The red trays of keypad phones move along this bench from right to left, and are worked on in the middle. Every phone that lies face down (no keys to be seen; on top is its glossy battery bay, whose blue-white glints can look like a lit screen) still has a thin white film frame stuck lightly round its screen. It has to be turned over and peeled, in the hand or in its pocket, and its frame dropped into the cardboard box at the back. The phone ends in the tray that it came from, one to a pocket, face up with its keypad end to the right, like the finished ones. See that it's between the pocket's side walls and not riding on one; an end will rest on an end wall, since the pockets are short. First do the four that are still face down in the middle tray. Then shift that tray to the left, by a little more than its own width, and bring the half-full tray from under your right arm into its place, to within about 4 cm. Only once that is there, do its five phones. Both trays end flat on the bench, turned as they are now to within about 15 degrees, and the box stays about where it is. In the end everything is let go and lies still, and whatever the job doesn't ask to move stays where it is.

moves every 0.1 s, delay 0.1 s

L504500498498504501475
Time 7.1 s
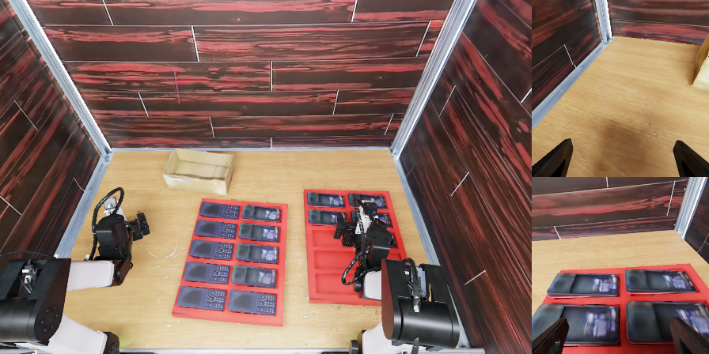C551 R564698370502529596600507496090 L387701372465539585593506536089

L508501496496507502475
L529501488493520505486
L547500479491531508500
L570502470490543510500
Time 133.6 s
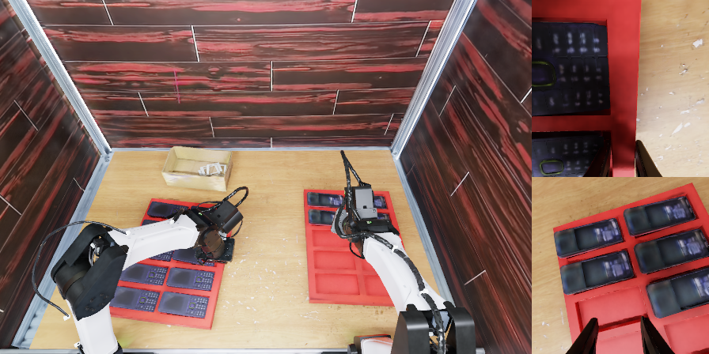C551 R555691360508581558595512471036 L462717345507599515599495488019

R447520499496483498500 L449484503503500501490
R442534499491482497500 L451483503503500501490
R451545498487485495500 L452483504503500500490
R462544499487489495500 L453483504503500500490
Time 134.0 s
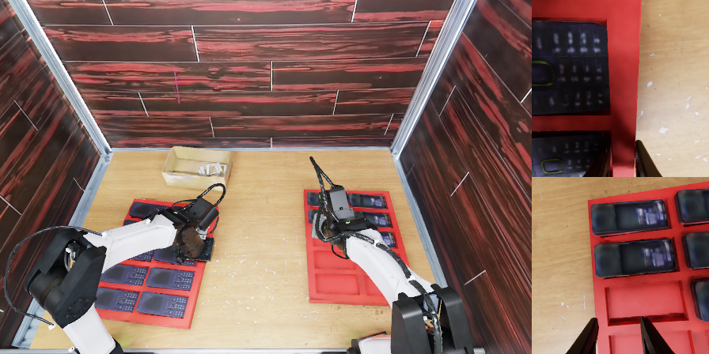C551 R538698359499585553599509489036 L448716345505599514599496489019

R480525503493494497500 L453483503504500500490
R490511505498498498500 L453484502504500500490
R496501505 L460485501504500500490
R496498504 L466485502505499500490
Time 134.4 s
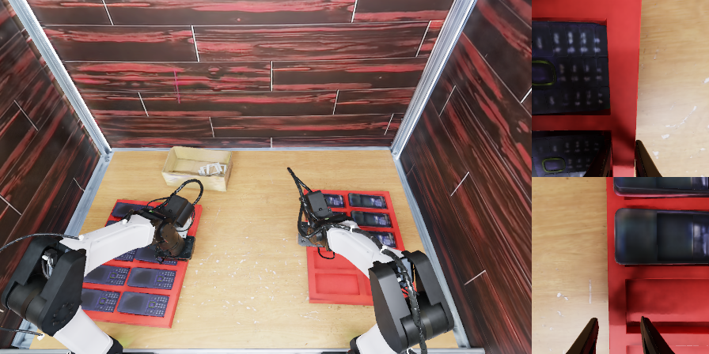C551 R532709358498591542600504495036 L434716346505599514600496491019

R497499503 L479492502505499500490
R497499502 L488498502505499500490
R497499502 L493500502504499500490
R497499502 L495500503503498500490
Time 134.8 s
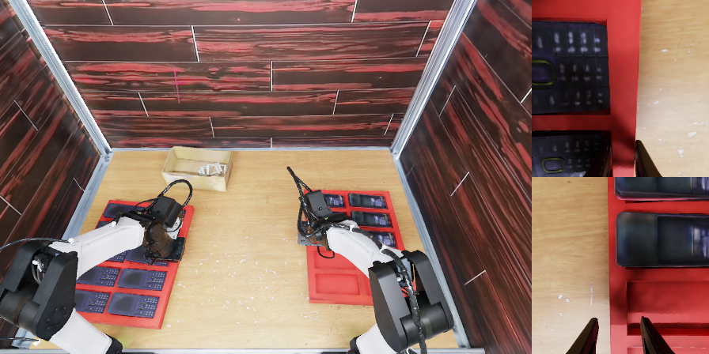C551 R532708359498590543600504495036 L429716345504599515600497491019

R498500501 L496498504502498499490
L496498504502498499490
L496497504503498499490
L496497504503498499490
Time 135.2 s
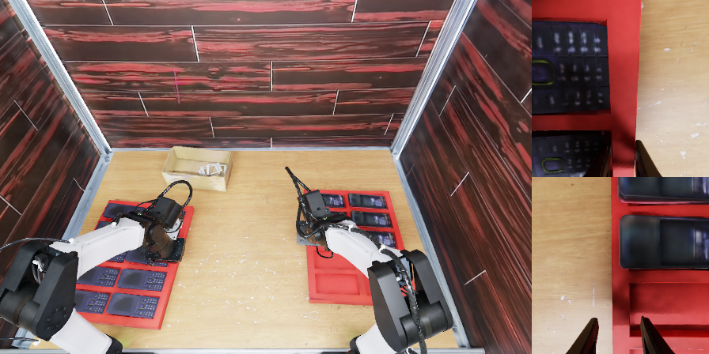C551 R531708359499590544600504496036 L429717345504599515600497491019

L496497504503498499514
L496498503502498499509
L496498503502498499507
L497497501
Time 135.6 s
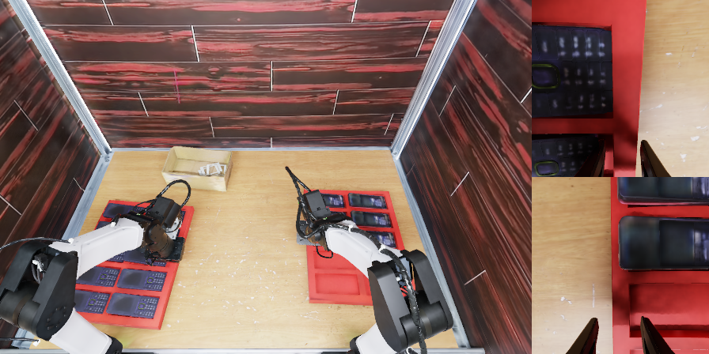C551 R531708359499590544600504495036 L429717346506599516600496492028

L498497500
L498497500
L498497500
L498497500
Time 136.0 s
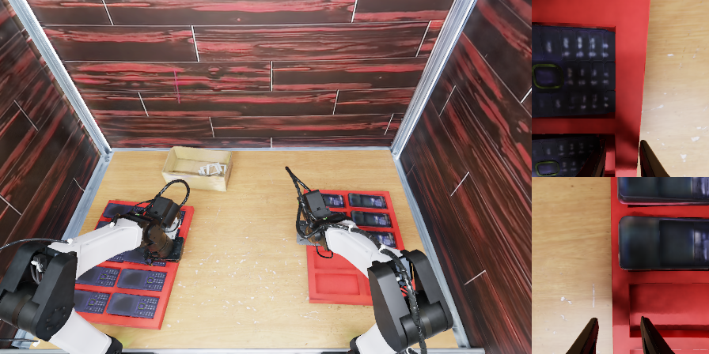C551 R531708359499590544600504495036 L428717346506598516600495493028

L499496500501501501500
L499487500505501500500
L499477500509501499500
L499470501511501498500
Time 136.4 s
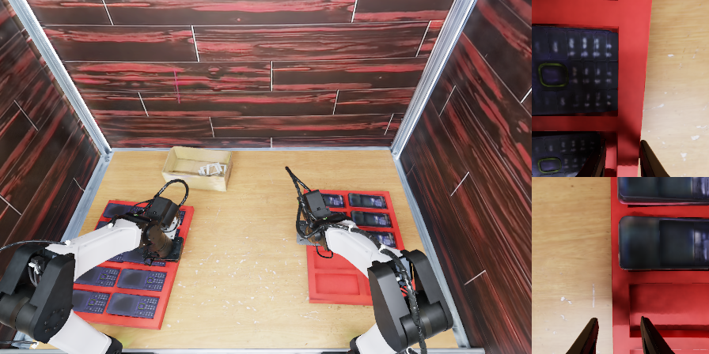C551 R531708359499590544600504495036 L428715346506598519600495493028

L500469502512501497500
L497467500512506497500
L492463497513511497500
L472461498514519500500
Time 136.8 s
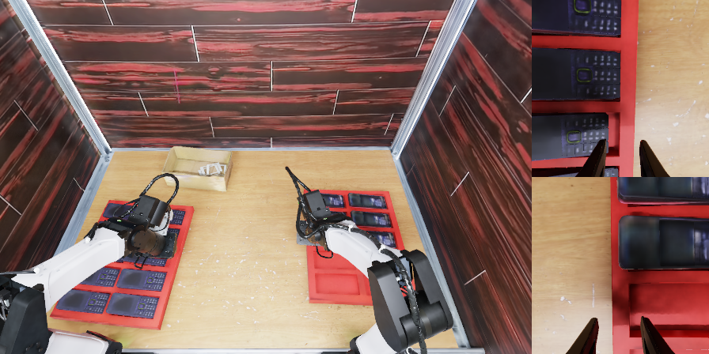C551 R531708359499590544600504495036 L426704347509594534599493492028

L457463497514527502500
L446480495509534506500
L448494492505542508500
L469503493505553507500
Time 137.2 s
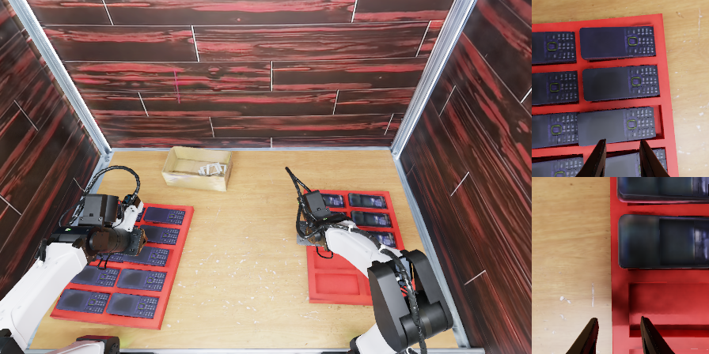C551 R531708359499590544600504495036 L407692347510588546598500479028

L488502497508562506500
L508496502515569503537
L516491506521572501537
L519489506526570499520
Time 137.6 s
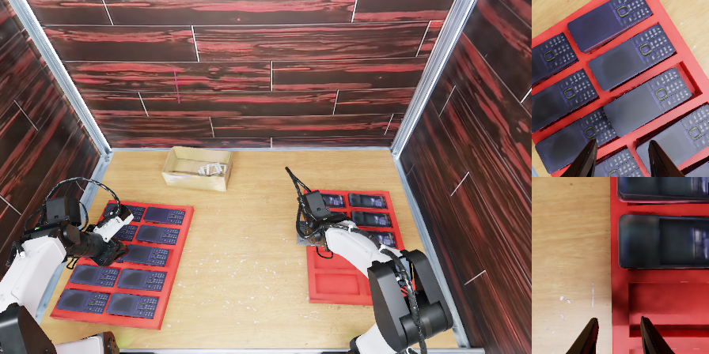C551 R531708359499590544600504495036 L396695344524588540577508436054

L520489506530567498500
L520489505529555496500
L519487505527545495500
L517487505520531495500
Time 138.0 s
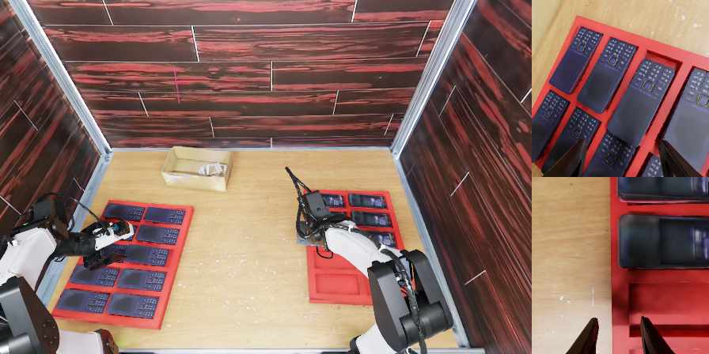C551 R531708359499590544600504495036 L398696345545581538531525409064

L514487505514520494500
L513489505509512494500
L511490505505507493500
L510491505504505493500
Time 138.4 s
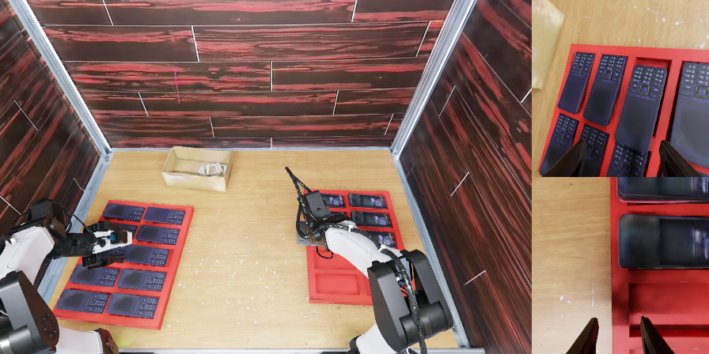C551 R531708359499590544600504495036 L399694345551577538514536408064

L509491504503504493500
L508493503502503494500
L507495502501502495500
L505497501500501497500
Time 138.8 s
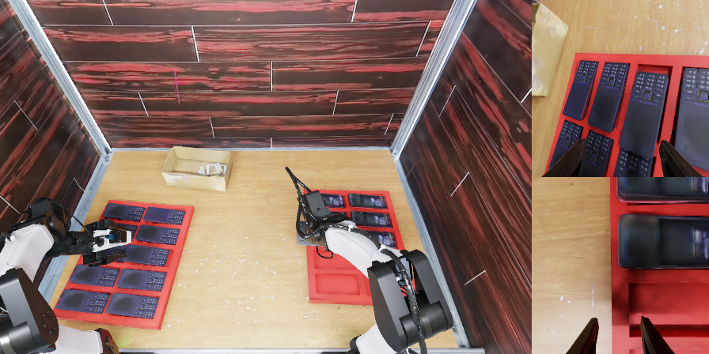C551 R531708359499590544600504495036 L401693346556574538512538408064

L503499500
hold
hold
hold
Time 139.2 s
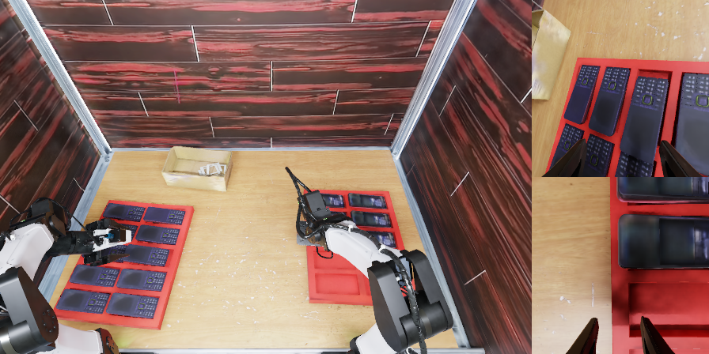C551 R531708359499590544600504495036 L402692346558572538513538408064

hold
R500500501
R499500501500499500500
R500503501499499499500
R500507501497499499500
R500514501495499498500
R499520501493499497500
R499518502494499498500
R499513504496499498500
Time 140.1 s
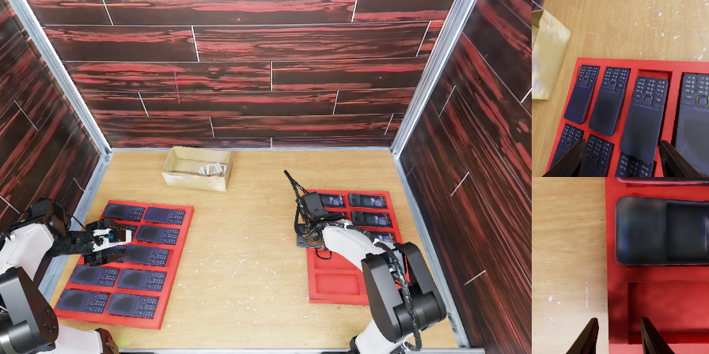C551 R532714358501592539600501495036 L402692346558572538513538408064

R498504505
R498499506
R497497507
R498497506
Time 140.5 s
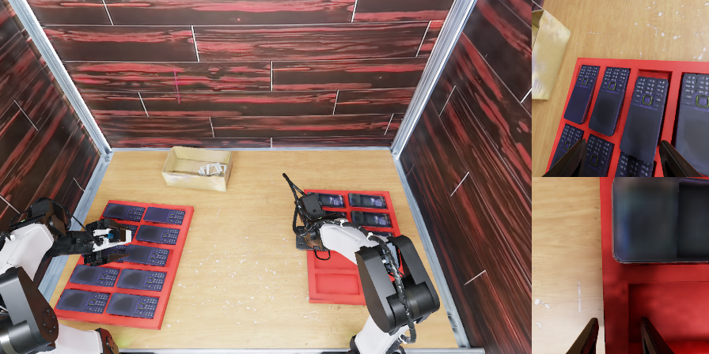C551 R532716358502593536600500495036 L402692346558572538513538408064

R498497506
R498498506
R498498505
R499499503
hold
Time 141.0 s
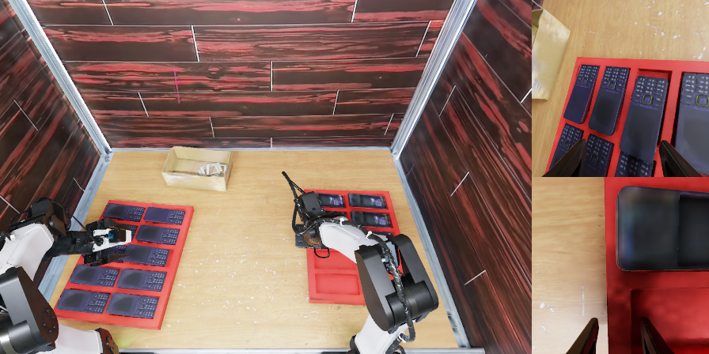C551 R531716359502593536600500496036 L401692346557573538513538408064

hold
hold
R500500500500500500463
R500500500500500500463
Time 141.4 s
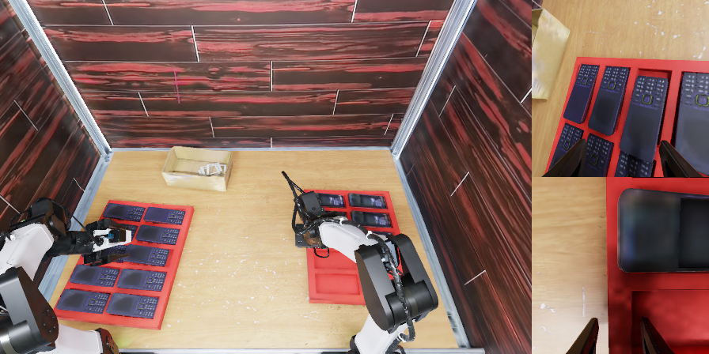C551 R531716359502593537600500496027 L401692346557573538513537408064

R500500500500500500482
R500500500500500500482
R500500500500500500482
hold
R500500499499500500490
R500495499
R499491500499501500490
R490490498499502500490
R481490496500504500490
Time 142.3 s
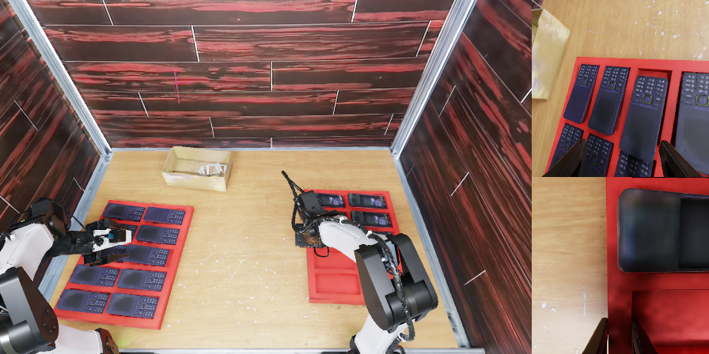C551 R531715359502593536600500496019 L401692346557573538513537408064

R465492494501504500490
R454492493502503500490
R449492494502503499490
R447491494502503499490
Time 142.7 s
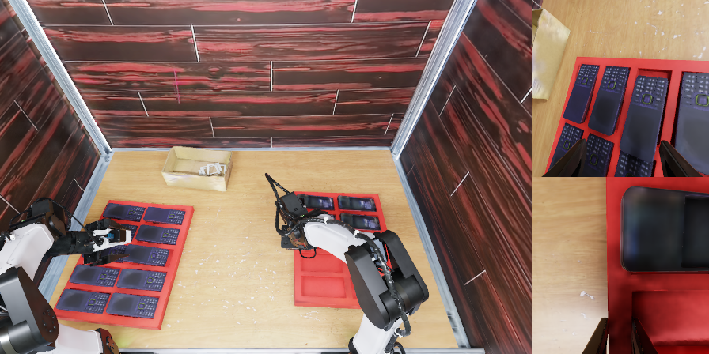C551 R519715356501594534600500496019 L401692346557573538513537408064

R448491495503504499490
R449490495503505499490
R450490495503505498490
R451490495503505498490
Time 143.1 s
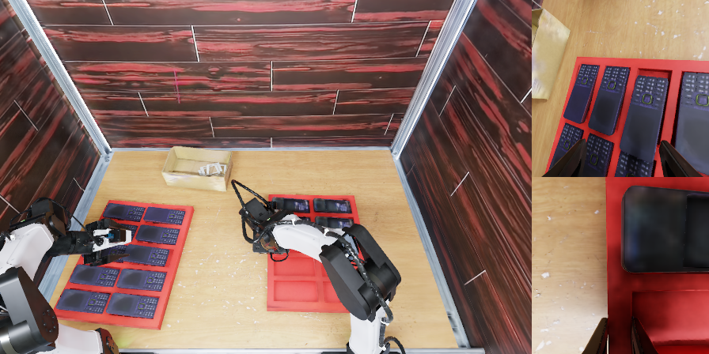C551 R499715353500595533600501498019 L401692346557573538513538408064

R452490494504505498490
R454490494504505497490
R454491494503504496490
R455490494503504496490
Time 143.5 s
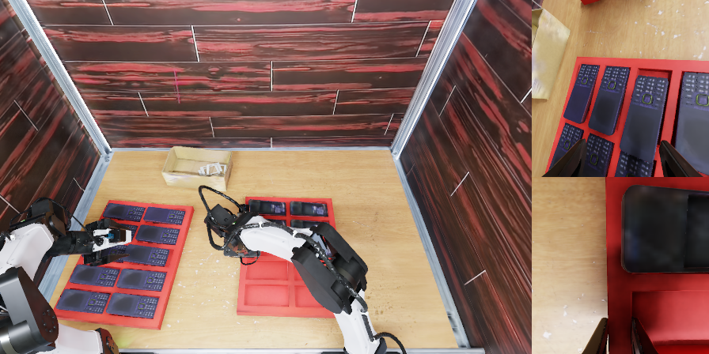C551 R479714351499594533600502498019 L401692346557573538513538408064

R456490493503504495490
R458490492503504495490
R458490492503503494490
R460491492503503494490
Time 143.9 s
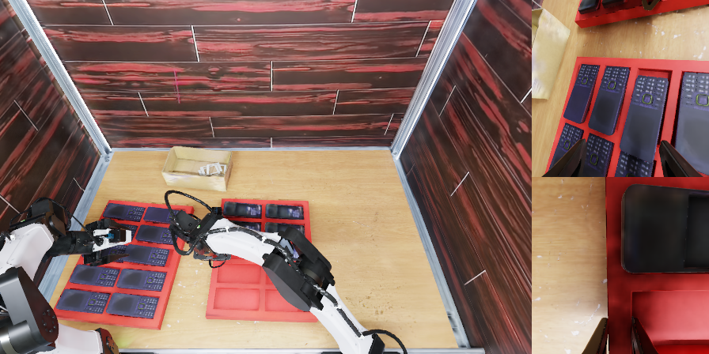C551 R459714348499594533600502498019 L401692346557573538513538408064

R467491493504503495490
R474491494504502495490
R490495496504503496490
R501499500504503497490
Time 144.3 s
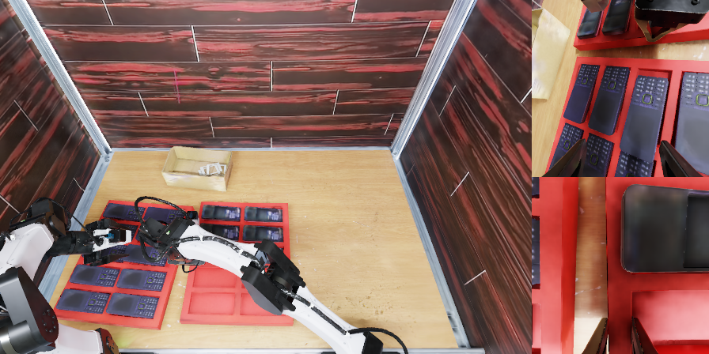C551 R443715345499594533600502499019 L401692346557573538513538408064

R510502502504503497490
R511503503503503497490
R510501504503503498490
R510500504502503497490
